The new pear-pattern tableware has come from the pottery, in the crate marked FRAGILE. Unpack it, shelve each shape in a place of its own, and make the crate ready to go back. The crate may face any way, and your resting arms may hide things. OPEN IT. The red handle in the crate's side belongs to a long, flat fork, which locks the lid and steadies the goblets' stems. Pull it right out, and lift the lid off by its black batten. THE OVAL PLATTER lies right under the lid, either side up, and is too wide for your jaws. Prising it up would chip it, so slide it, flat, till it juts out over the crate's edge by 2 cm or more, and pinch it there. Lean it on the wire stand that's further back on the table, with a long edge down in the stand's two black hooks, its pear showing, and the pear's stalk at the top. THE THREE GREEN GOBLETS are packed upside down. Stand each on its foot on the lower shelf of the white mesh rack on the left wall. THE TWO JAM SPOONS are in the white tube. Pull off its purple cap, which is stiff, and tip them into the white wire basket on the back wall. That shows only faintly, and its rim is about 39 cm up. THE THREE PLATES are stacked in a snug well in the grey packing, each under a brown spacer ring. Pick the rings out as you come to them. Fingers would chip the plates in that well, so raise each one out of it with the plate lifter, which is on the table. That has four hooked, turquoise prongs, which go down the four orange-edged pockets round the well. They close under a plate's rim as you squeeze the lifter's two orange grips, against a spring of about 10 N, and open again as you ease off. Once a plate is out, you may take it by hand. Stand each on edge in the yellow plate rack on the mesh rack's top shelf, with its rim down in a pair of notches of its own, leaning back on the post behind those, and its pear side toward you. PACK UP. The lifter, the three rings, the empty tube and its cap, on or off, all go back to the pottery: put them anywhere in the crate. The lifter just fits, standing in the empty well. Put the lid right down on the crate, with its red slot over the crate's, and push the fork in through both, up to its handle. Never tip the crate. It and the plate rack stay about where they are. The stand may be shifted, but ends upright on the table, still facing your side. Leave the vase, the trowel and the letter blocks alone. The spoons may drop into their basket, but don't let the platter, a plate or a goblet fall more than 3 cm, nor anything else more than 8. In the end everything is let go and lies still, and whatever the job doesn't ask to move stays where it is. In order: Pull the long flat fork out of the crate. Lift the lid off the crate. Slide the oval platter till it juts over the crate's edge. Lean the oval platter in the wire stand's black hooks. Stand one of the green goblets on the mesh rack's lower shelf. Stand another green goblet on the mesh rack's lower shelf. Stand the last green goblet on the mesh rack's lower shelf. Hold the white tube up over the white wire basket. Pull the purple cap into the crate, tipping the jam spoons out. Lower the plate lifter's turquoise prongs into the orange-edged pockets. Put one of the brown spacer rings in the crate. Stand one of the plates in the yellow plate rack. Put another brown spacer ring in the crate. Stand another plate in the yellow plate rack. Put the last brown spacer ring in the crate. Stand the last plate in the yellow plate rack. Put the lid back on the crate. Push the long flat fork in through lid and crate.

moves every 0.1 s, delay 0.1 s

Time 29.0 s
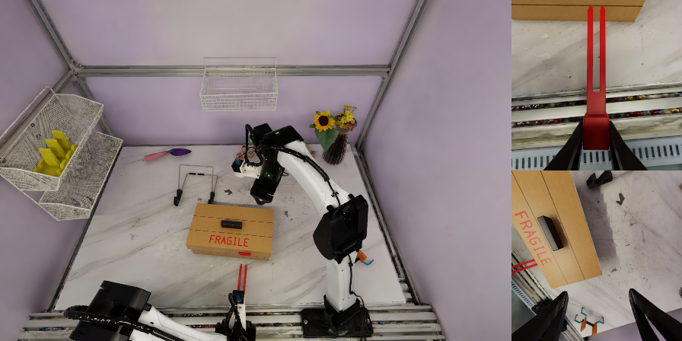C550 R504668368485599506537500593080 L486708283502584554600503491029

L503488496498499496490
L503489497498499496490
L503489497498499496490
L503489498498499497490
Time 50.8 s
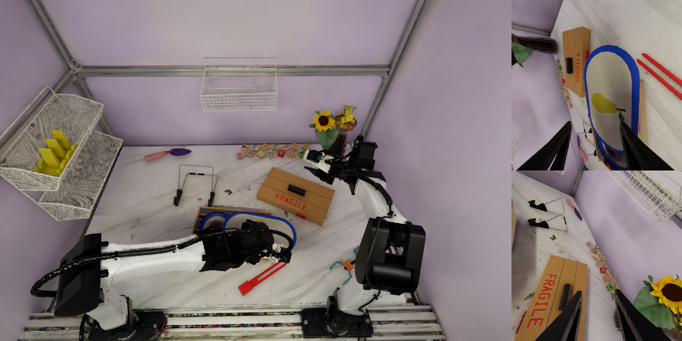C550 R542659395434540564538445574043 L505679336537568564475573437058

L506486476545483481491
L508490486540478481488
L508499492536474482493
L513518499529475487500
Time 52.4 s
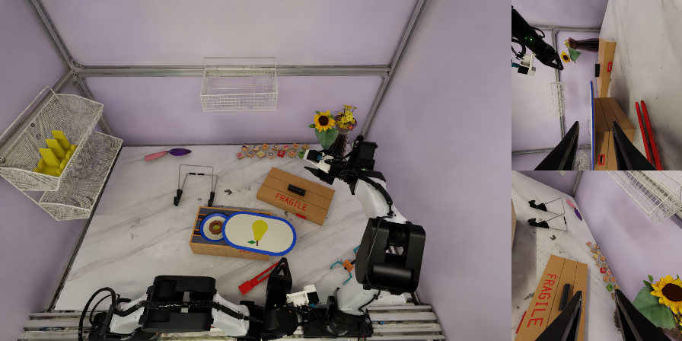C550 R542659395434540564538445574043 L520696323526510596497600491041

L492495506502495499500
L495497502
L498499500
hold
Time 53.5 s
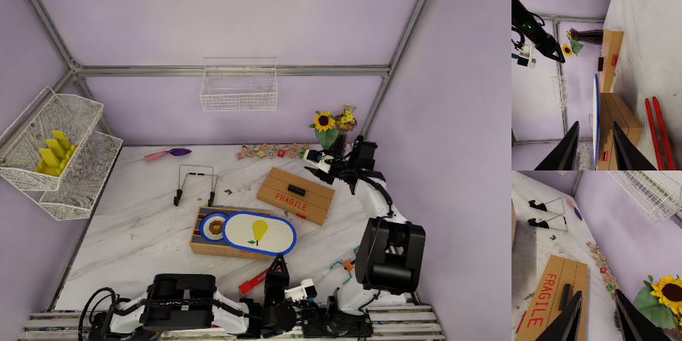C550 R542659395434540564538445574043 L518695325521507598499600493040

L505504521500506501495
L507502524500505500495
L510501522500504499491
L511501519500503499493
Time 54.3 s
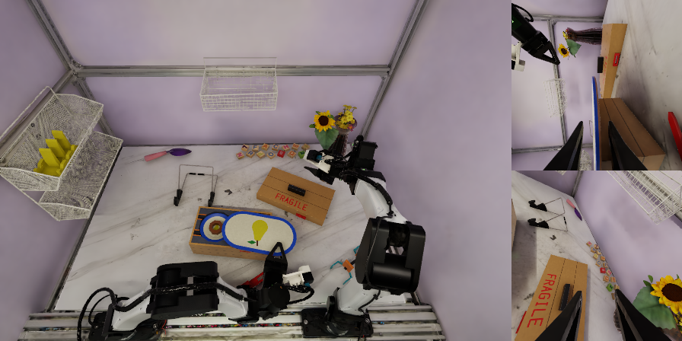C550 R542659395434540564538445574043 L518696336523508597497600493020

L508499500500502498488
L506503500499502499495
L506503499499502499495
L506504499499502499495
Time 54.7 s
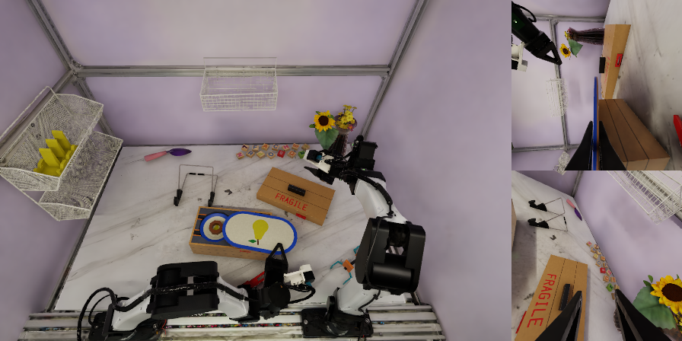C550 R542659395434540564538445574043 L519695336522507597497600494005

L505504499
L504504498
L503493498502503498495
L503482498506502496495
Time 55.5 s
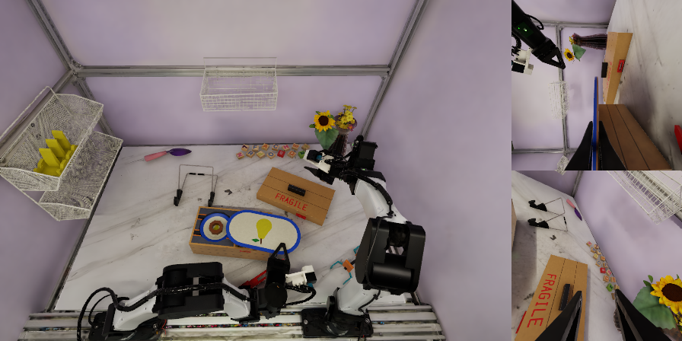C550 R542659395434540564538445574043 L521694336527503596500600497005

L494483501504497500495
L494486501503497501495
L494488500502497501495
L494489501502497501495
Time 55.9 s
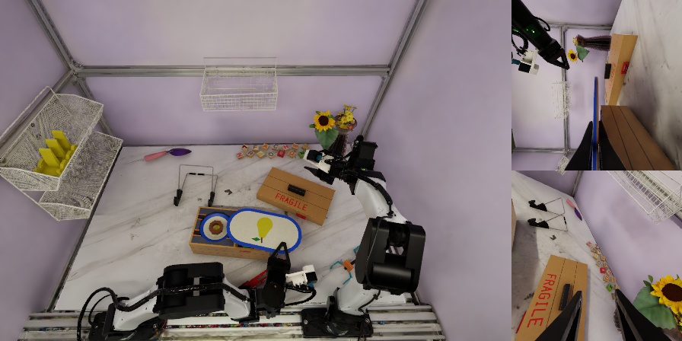C550 R542659395434540564538445574043 L521692336527501596501600499005

L494490501502497501495
L494490501501497500495
L495492500
L497493500
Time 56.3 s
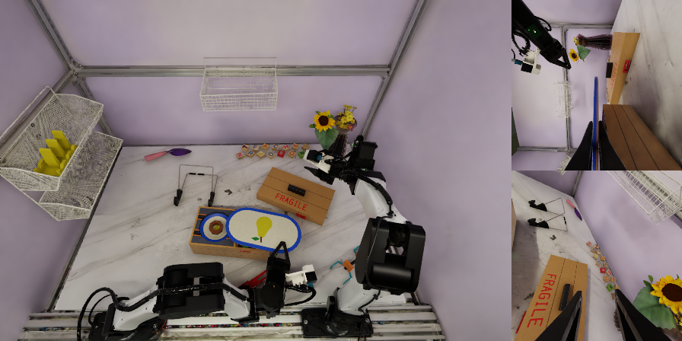C550 R542659395434540564538445574043 L521691336526500596499600501005

L499492500
L500492500
L501492500
L501495500
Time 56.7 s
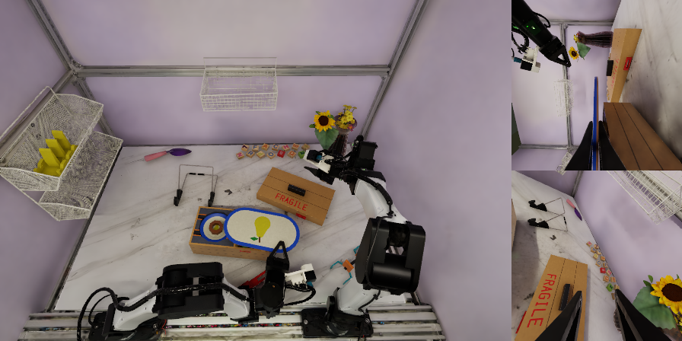C550 R542659395434540564538445574043 L520690336525499597500600501005

hold
hold
L501502500
L501502500
L500502500
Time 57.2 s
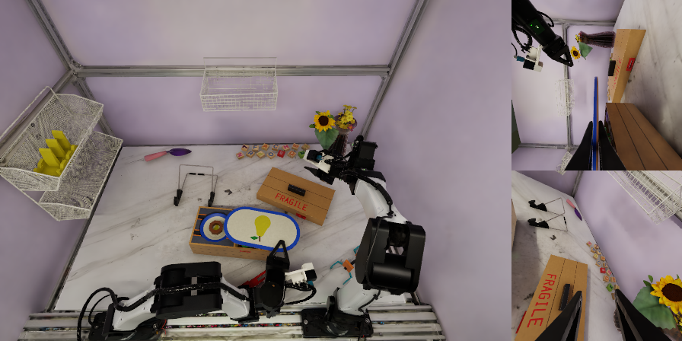C550 R542659395434540564538445574043 L520689336525499597501600501005

hold
hold
hold
L496492503496500504495
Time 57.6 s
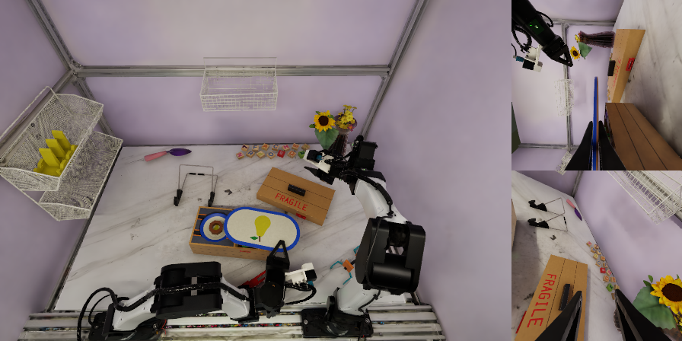C550 R542659395434540564538445574043 L520689336525499597501600501005

L491482505492500507495
L485463509492499501495
L482450512493498494495
L470456518494494488495
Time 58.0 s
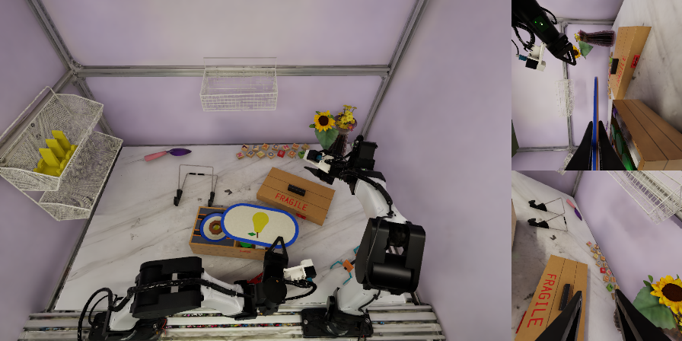C550 R542659395434540564538445574043 L517679336525504597501600495005

L460467522495492487495
L452477522496490485495
L448478521497489483495
L446477519498488480495
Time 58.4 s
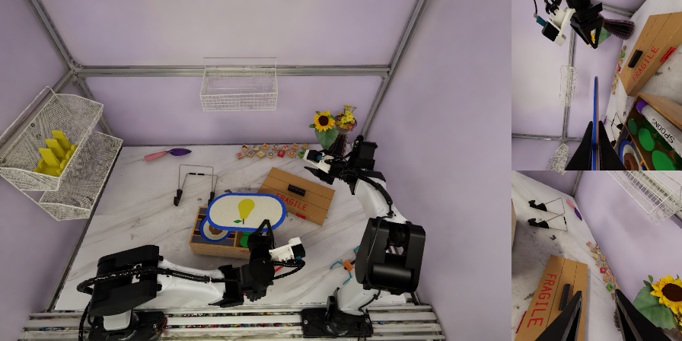C550 R542659395434540564538445574043 L505665343519505598518598492005

L445476518498488477495
L445474519499488473495
L445474520499488471495
L446475520500488469495
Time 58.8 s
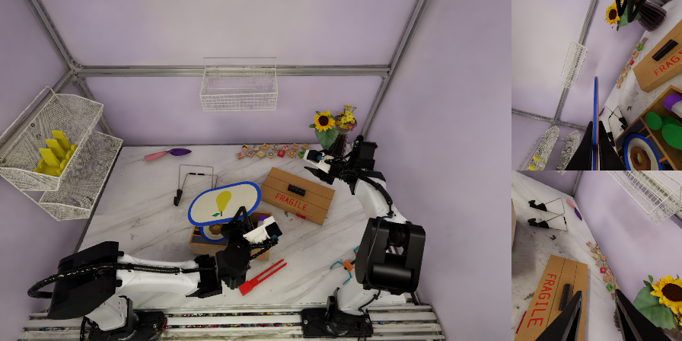C550 R542659395434540564538445574043 L488656348508503600542590493005

L447477520501489467495
L449480519501491464495
L451482520502492462495
R475483503516489504500 L454479521503493459495
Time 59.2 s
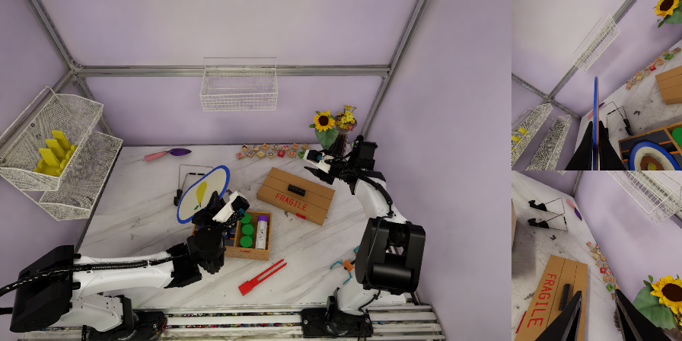C550 R542659395434540564538445574043 L469646355495501600572570503005

R451466506532478507500 L457478522505494456495
R434461502539470509500 L461476523506497453495
R429462497540468510500 L465474524508498452495
R435461493539469510500 L470474525508500450495
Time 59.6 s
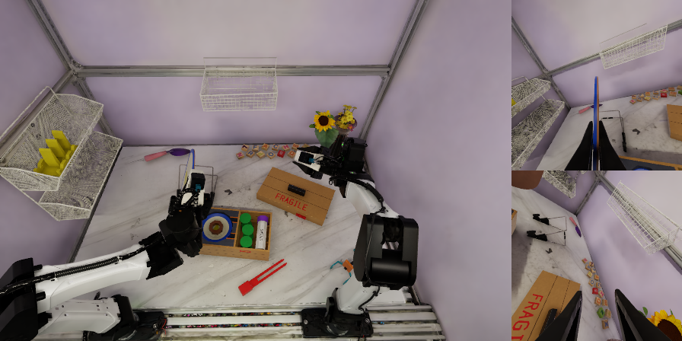C550 R529654397421521557529430565043 L451638361484499599594531515005

R438460490539470509500 L475472526509502449495
R439464489537471509500 L480472527510504448495
R439465489536472509500 L482473527510505447495
R441469494534475509500 L486480530508506448495
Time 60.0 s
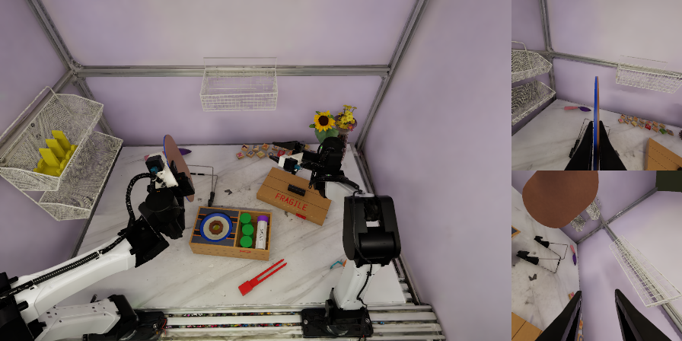C550 R509648397406498533519414547043 L439631369479499598596483520005

R444474497531478509500 L489485532506506448495
R453479498525485508500 L492491533504507447495
R460482499519491507500 L496496535503507447495
R470484497513496506500 L498503536501508447495
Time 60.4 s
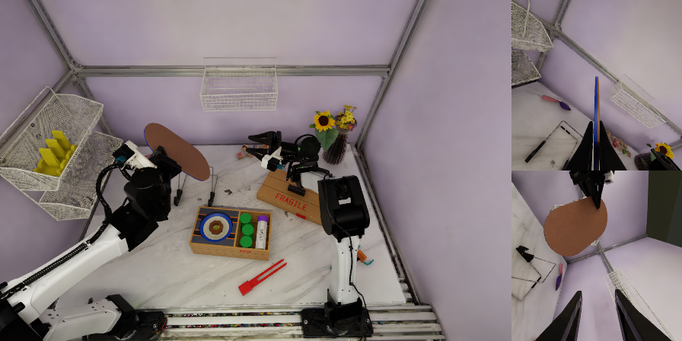C550 R491643398402484508517405525043 L432626377480502598576437517005

R475486499508499505500 L499505536500508447495
R482491500504501504500 L494503534500505453495
R487494502501502503500 L489498534501502458495
R492497505500503502500 L494495524502502471495
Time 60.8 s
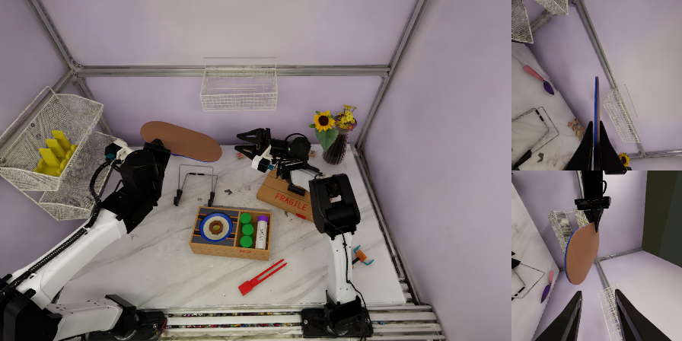C550 R483639395402481500519403516043 L427629387484512598541410518005

R496499507499503502500 L501494516503502482495
R497499508499504502500 L507493509503503490495
R497499507498503502500 L507491508503502494495
R497500507498503502500 L506490508503502496495
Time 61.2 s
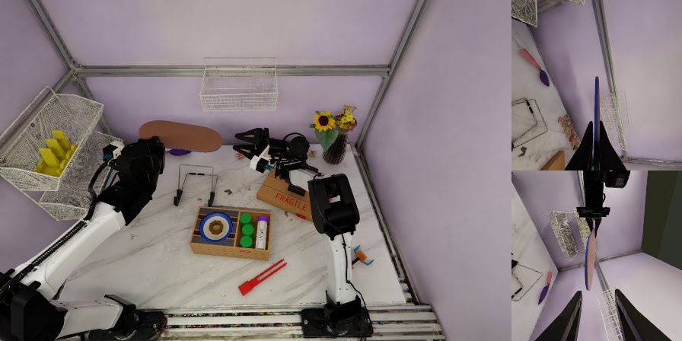C550 R482638395402481500519403515043 L425631390486516598525405519005

R497500507498503502500 L505489508504501496495
R498500506498503502500 L504490506504501497495
R498501504 L502492504503501498495
R499501503 L501493502503500499495
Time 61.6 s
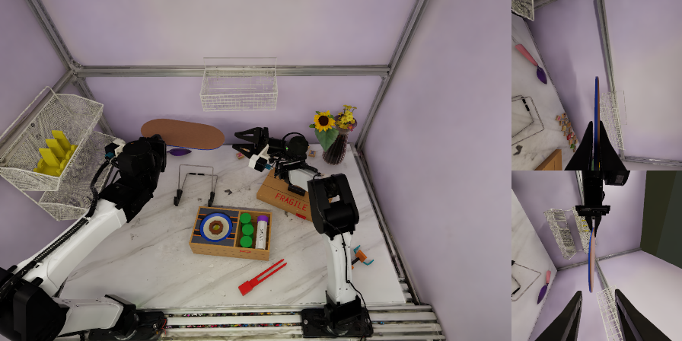C550 R482638396402479502521403516043 L427630392488516598523404518005

L500493501
L499495501
L499498500
hold
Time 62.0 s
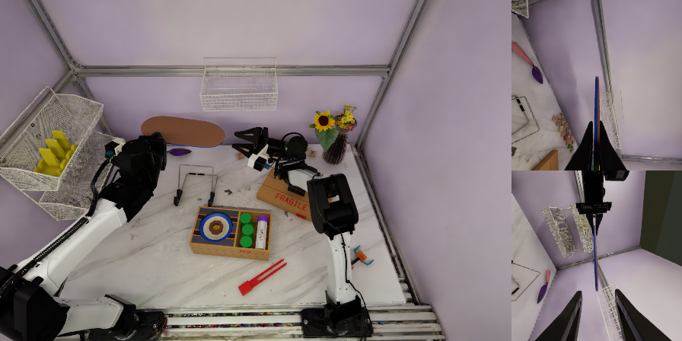C550 R481638397402479503521404516043 L427628392489513598522404516005

hold
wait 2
R492496499500501499500
R483492500500503498500
R477489499500503499494
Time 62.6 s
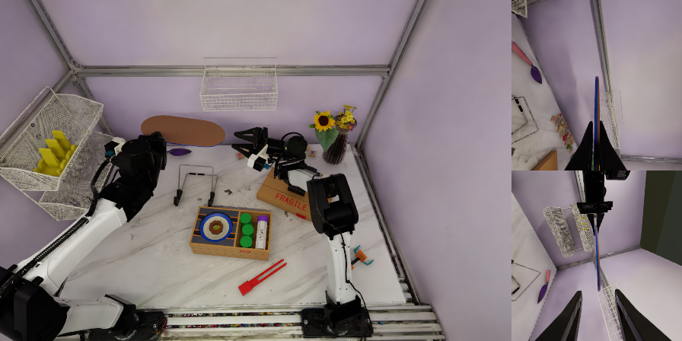C550 R480639398402480504521404517043 L427628392489513599521404515005

R476483497502502500494
R480479498503502500492
R482480500503502501495
R483482500503501501494
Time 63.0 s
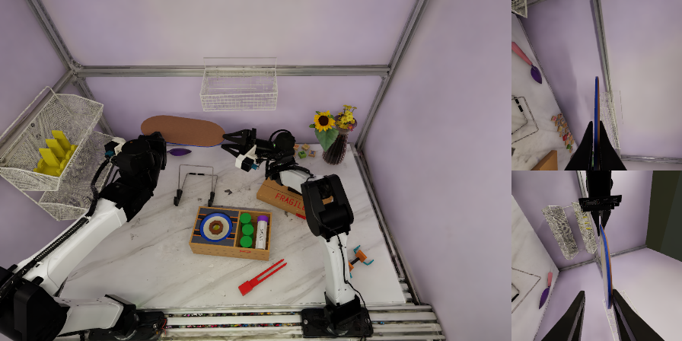C550 R472640398402481505519404519035 L427628392489513599521404515005

R482484498503500501500
R488489499
R494496500
R499500502
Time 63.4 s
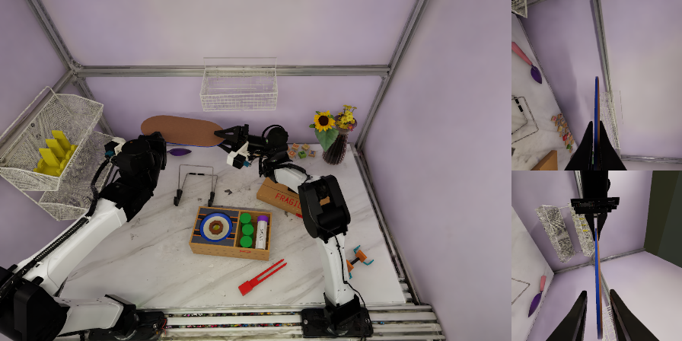C550 R466635397402480503520403516031 L427628392489513599521404515005

R501500503
R501500502500501500469
R502499502501501500469
R501499501501501500489
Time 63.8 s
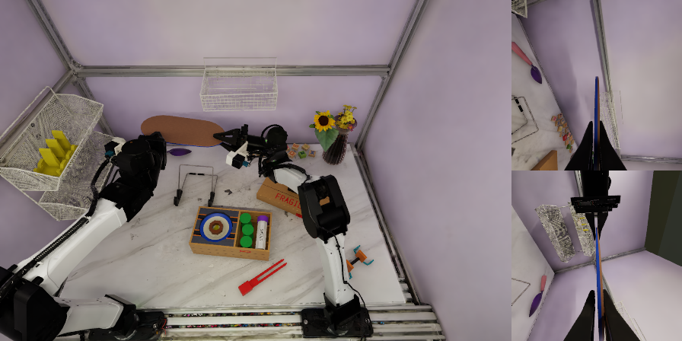C550 R466635397402480504520403516008 L427628392489513599521404515005

hold
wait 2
L500501500500500500529
L500501500500500500529
L499501500500500500521
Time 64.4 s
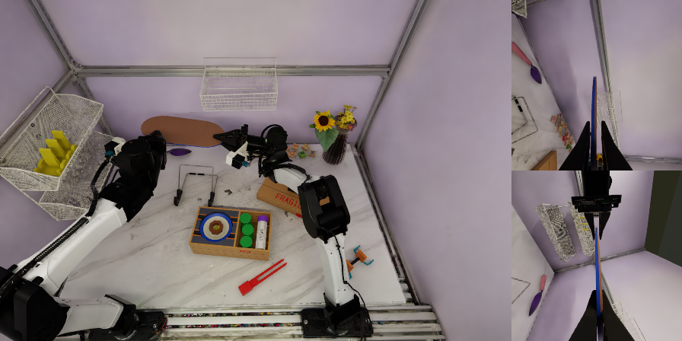C550 R466636397402481504519403517005 L427627392489512599521403514022

R502496499 L500506500
R502495498 L500507500497500501500
R501495498 L500507500497500501500
R501495498 L499509484496499502500
R501495498 L499511469494498502500
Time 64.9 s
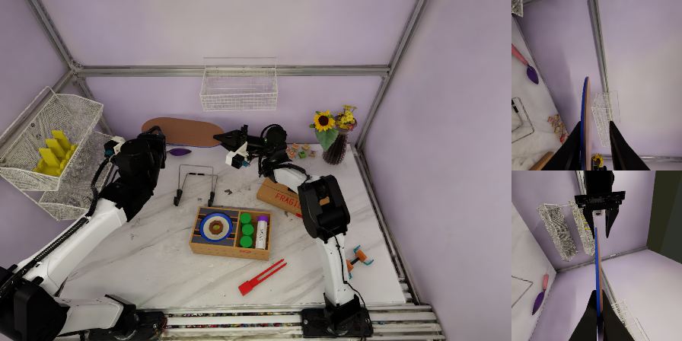C550 R466636397402482505519403517005 L427626392489511599521403513032

R501496499 L500513457493499503500
R501497499 L504513454492501504500
R501508504480498500496 L487486472496496502500
R502520510460496498496 L471462489500491500500
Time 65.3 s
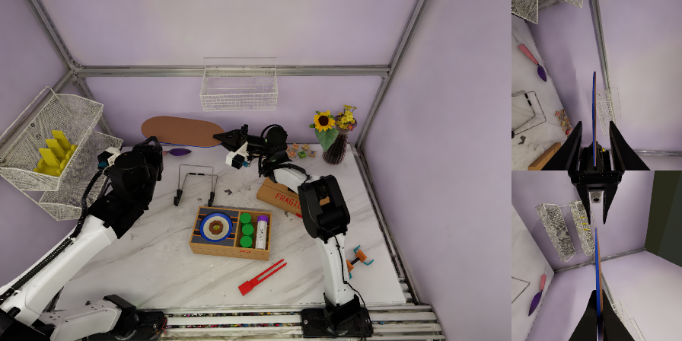C550 R466636397402481504520403517005 L427626380489513599522404515032

R501527512449495498496 L474464499500491499500
R500531513445495497496 L482478500500494499500
R498534511445495497496 L495504501496498501500
R496535509445494497496 L498515503494499502500
